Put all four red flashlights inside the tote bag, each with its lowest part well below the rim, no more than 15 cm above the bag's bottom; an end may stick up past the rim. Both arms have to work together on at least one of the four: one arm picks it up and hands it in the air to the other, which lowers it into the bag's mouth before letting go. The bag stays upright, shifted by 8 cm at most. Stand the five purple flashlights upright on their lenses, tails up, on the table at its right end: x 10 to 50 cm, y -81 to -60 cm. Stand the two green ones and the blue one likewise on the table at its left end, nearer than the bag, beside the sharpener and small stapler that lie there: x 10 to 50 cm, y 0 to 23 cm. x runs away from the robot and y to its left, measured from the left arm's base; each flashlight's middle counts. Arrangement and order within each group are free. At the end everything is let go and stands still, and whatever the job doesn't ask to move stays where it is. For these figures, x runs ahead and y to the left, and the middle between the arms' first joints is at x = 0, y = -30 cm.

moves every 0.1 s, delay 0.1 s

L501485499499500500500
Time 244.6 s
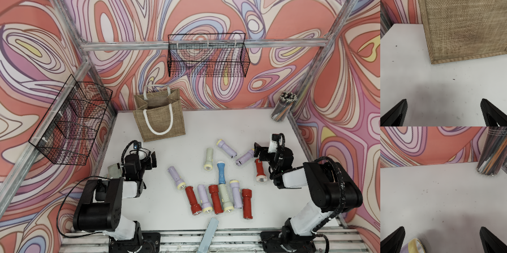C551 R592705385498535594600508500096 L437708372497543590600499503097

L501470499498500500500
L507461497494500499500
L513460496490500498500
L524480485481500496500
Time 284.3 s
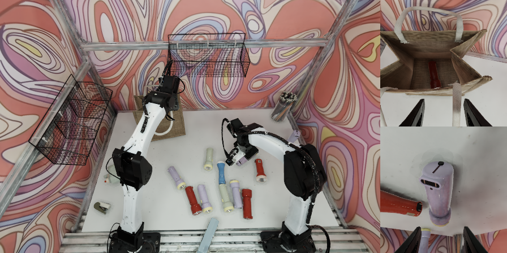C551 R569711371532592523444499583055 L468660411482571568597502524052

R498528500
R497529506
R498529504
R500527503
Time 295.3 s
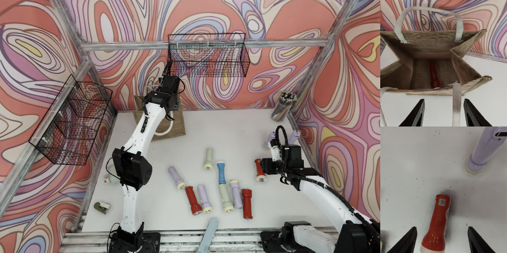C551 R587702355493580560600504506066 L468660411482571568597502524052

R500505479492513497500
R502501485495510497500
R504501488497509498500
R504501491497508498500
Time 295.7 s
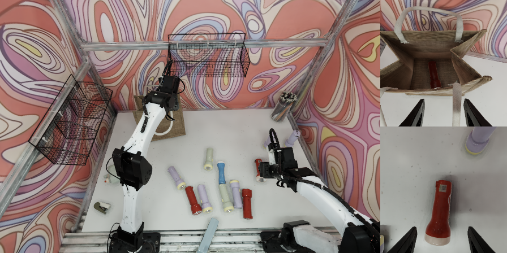C551 R585706350499585553600503498066 L468660411482571568597502524052

R502502491498507498500
R501503490497507497500
R502503491497506497500
R504505492497506497500
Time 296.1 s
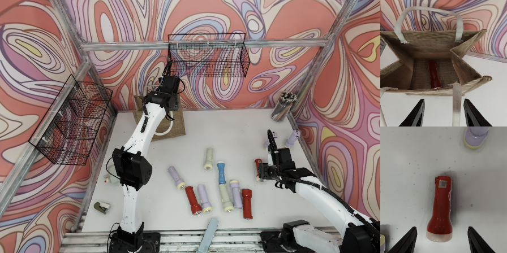C551 R584707349501586551600502494066 L468660411482571568597502524052

R505506493498505498500
R504505494498504498500
R504502496499503498500
R503499498500503498500
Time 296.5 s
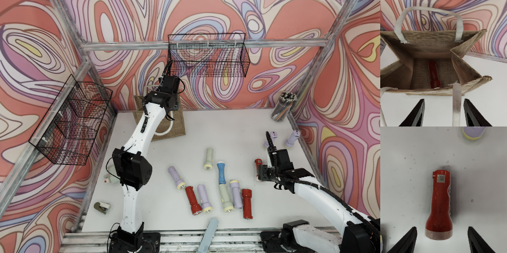C551 R585709347502587549600502492066 L468660411482571568597502524052

R503498499501503498500
R503498499501503498500
R503498499501502498500
R503498499
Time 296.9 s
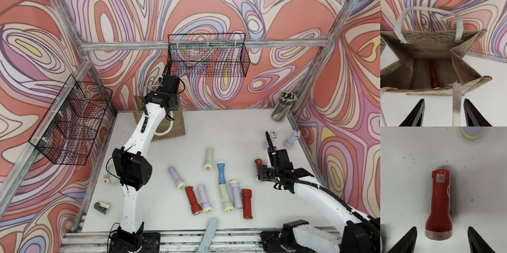C551 R585709347503587549600501491066 L468660411482571568597502524052

R503498499
R502498499
R500498499
hold
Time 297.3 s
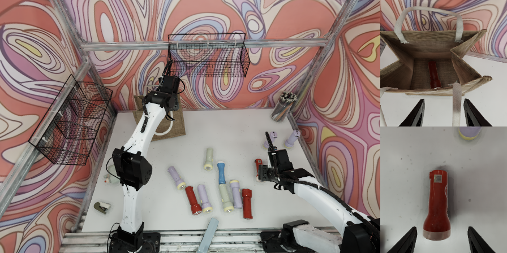C551 R585709347505587549599500489066 L468660411482571568597502524052

hold
hold
hold
hold
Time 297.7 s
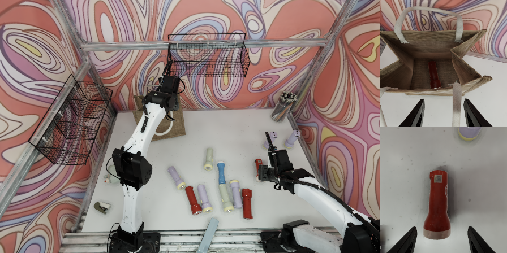C551 R585708347505587550599500489066 L468660411482571568597502524052

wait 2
R495503497500501500500
R489507494499502500500
R490518494
R496527497500503500500
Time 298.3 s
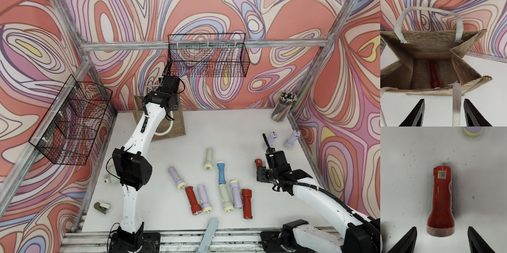C551 R583710345505587549600500490066 L468660411482571568597502524052

R502534500501504500500
R500534504503502500500
R498521510505501501500
R497510513506501501500
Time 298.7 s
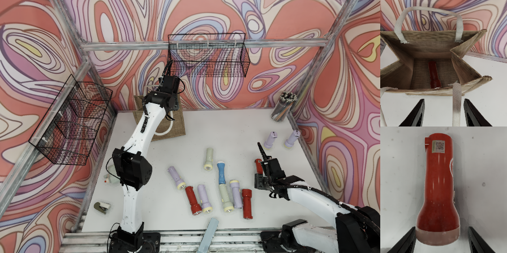C551 R583722341507590544599498488066 L468660411482571568597502524052

R496500515507501501500
R497498512506501501500
R499499508504501501500
R500500506
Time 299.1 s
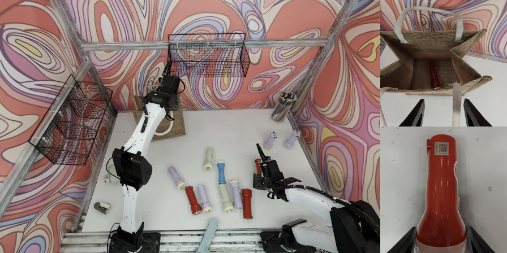C551 R583724343506588547599499488066 L468660411482571568597502524052

R500500505
R500500505
R500500504501500500460
R501500502500500499460
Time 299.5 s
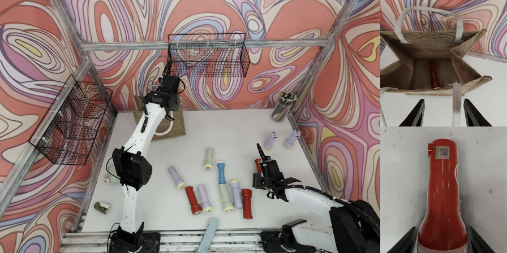C551 R582724344506587549599500488057 L468660411482571568597502524052

R501500502500500500460
R501500501500500500460
R500500501500500500460
R500494500 L500486500501501500500
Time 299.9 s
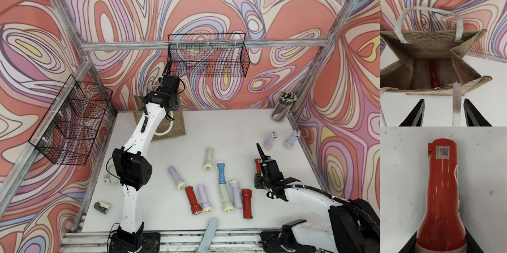C551 R582724344506587549599500488049 L468660411482571568597502524052

R500488501 L500471499502502500500
R500481501 L499462494505505501500
R500476502 L497467487506508502500
R499472504 L494488477503510503500
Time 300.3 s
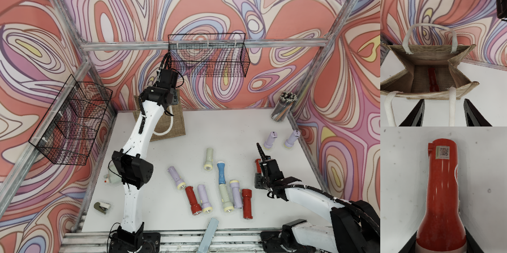C551 R582722344506588548599499488049 L468651411483567572598500522052

R499472504 L494486474506510501500
R500473503 L492482470511510499500
R500474502 L489480470515509498500
R500475502 L488486468514508498500
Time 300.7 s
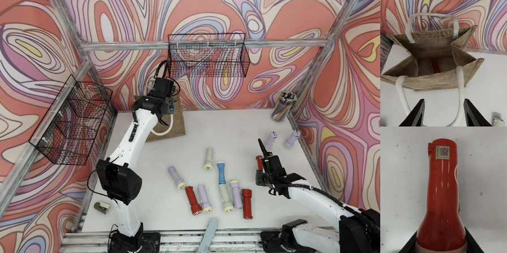C551 R582716345506587549599500488049 L465653399488568572599504513052

R500477501 L489488470514507498500
R500478502 L491491475513506498500
R500479502 L491494474511506498500
R500478502 L490496472510505499500
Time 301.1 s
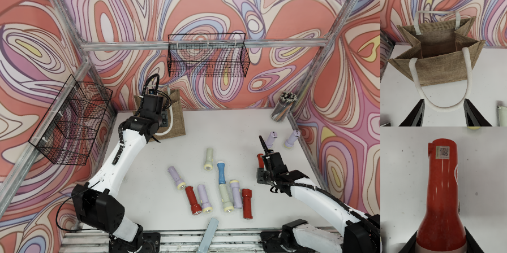C551 R582711345506588548599499488049 L460654386493562578600503507052

R500477503 L489498468509505499500
R500476503 L489499466508505499500
R500476503 L488499466508504499500
R500478503 L490499472507504499500
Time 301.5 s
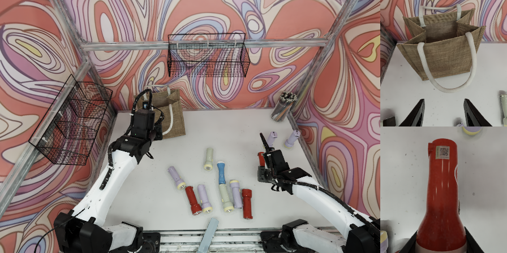C551 R582707345507588547599499488049 L456657373496558581600503503052

R500480502 L492500476506503499500
R500481502 L493500480505503499500
R501482502 L495501482504503499500
R500483503 L496500487503503499500
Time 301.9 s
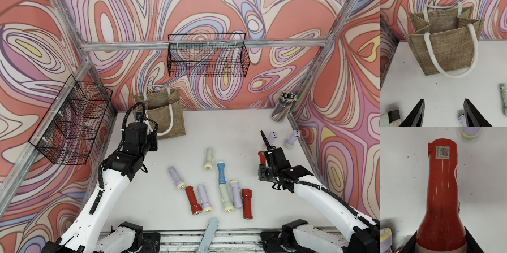C551 R582704345507588547599499488049 L453658364498555583600502501052

R500484503 L497500490503502499500
R500484503 L497501492
R500484504 L498502492
R499484504503500501490 L497500493
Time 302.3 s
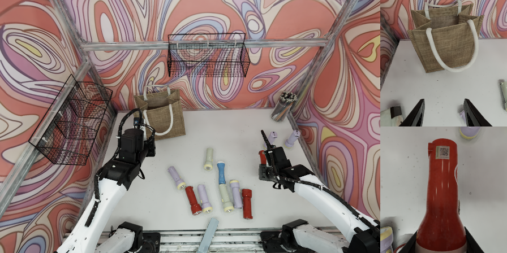C551 R582703345507588546599499487049 L452659360499554584600502500052

R499484504503500501490 L497500494
R499485504503499501490 L497501493501502500500
R499485504503499501490 L498502493
R499486504503499501490 L498502495
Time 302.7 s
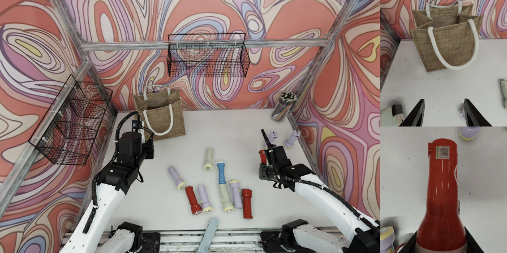C551 R582702345507588546599499487049 L451659357499553585600502500052

R499486504503500501490 L499502497
R499486504503500501490 L500502499
R499487504503499501490 L500503499
R499489503503499501490 L500503499
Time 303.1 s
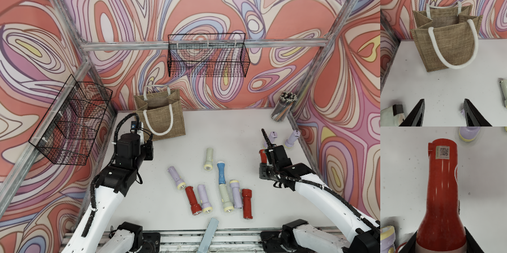C551 R582701345507588547599499487049 L450659357499552585600502500052

R500493501 L500503499
R500498500
hold
hold
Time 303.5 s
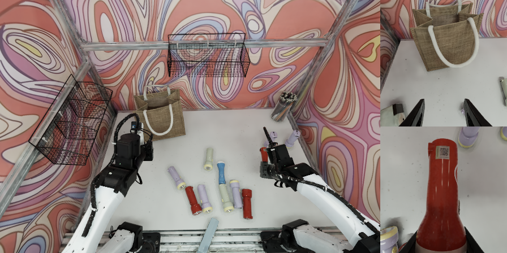C551 R583699346506587549599500488049 L450659356500553585600502499052

hold
hold
hold
hold
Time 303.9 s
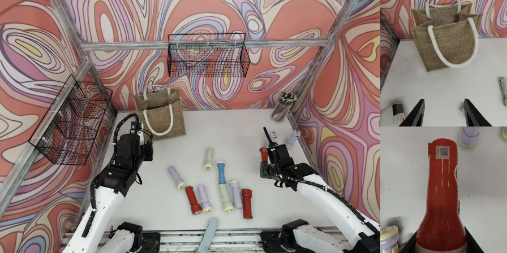C551 R582699346506587549599500488049 L450659356500553585600502499052

R499485501 L510495501499500498500
R499471501502499500490 L521491502497500497500
R489462504506496499490 L527488505494499494500
R481464504509493498490 L526484509492498491500
R479473501508492497490 L516486508492496491500
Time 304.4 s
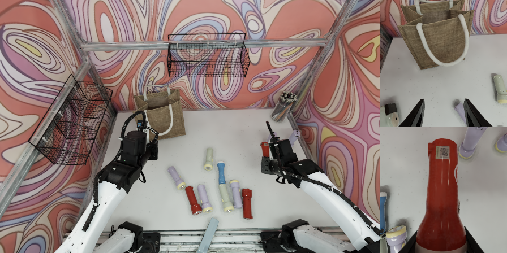C551 R580689348504584553600501490049 L457659357504557582600499495052

R474482505509491496490 L514491507490496490500
R470487509511492496490 L516495506489497490500
R466489513513492496490 L518496507489498489500
R463489518515492498490 L520496507489499489500
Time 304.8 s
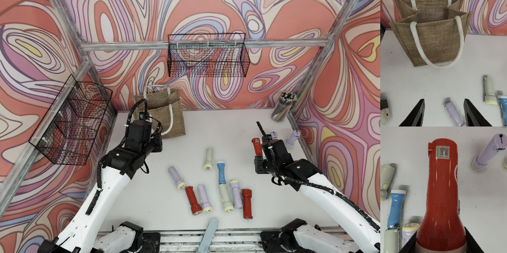C551 R570683348499580560600499503049 L461656361506564577600491500052

R461490522516493498490 L520496506489499489500
R459490523517493499490 L521495507489499489500
R457491523518493499490 L521496507489500489500
R457491523518493499490 L522497507488500489500
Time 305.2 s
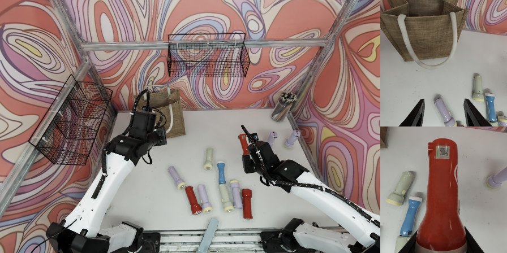C551 R557681352493573568599496515049 L465655364511570570598482502052

R456491523518493499490 L521497506488500489500
R470494517514496499490 L516498503491499492500
R469493517514495500490 L516498503491499492500
R466491518515495500490 L517498504490499492500
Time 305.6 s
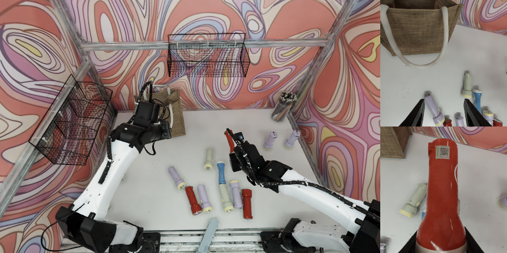C551 R545680357487564576597492523049 L470654366518576563596474505052

R457492519516493500490 L520496509489499490500
R467494514513495500490 L516498506491500492500
R466489516514494501490 L516500504490500492500
R463484518516494502490 L517500504489500492500
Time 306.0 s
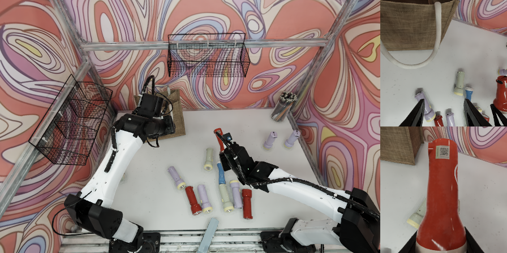C551 R535681361482558580594487530049 L475654369523579557594467507052

R454485519517492502490 L519498508489499491500
R463486515514494502490 L514500505491499493500
R463483515515494503490 L514503504490499493506
R461481517516494503490 L516502505489499492506
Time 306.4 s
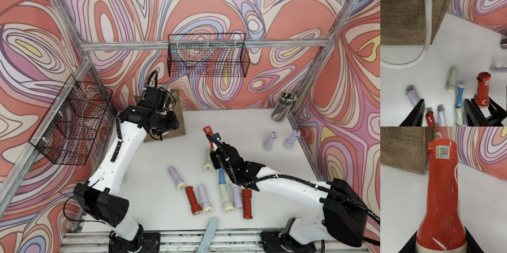C551 R524681365476550583591482537049 L479653372529581550592461510053

R458482517516493503490 L517500508489499492500
R460486515514493503490 L516504508489499492500
R465486513513494503490 L514507505489499493500
R468484511512494504490 L512507504490498494500
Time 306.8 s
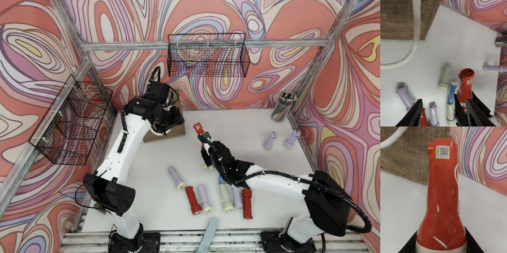C551 R514680369471542586588477541049 L484653375535583544589456513057

R473485508511495504490 L509505503492498495500
R477488506509496504490 L508505503493499496500
R479490505508496504490 L508505502494499497500
R480491504507496504490 L508506504495499497500
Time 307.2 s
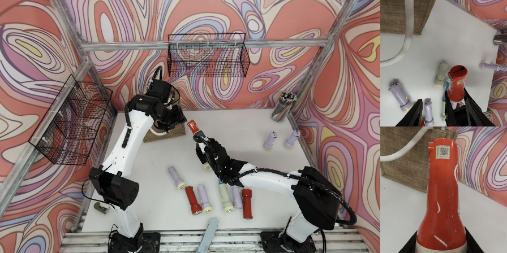C551 R508679372468536588587473543049 L486654376538584539587453516057

R481492503506496504490 L507507503495499497500
R481492503506496504490 L507507503495499497500
R482493503506496504490 L507507504496499498500
R482494504505496504490 L507507505497499498500
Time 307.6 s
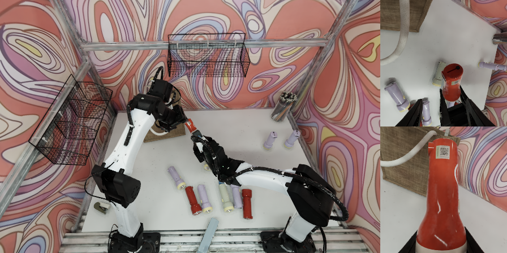C551 R505678374466533588585472544049 L488655377540584537586452518057

R485495502504497504490 L506505504497499499500
R488494501504497504490 L505504504
R491494500504498504490 L505503503
R491494500503498504490 L504503502
